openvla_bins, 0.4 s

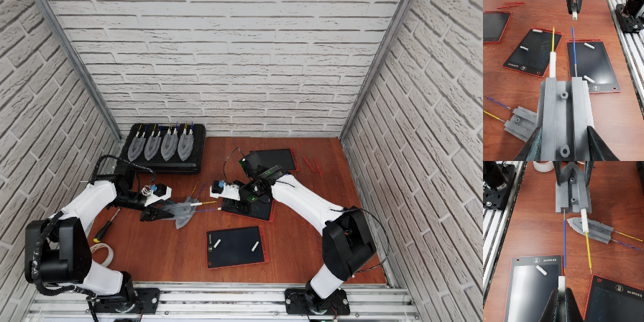R -55 154 809, -71 49 51, -7 -77 64, 5. L -246 168 832, 81 33 48, 7 77 -64, 42. Camera 910, 1 -63 -78

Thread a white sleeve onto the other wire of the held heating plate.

128 129 128 128 128 128 0 128 128 128 128 128 128 0
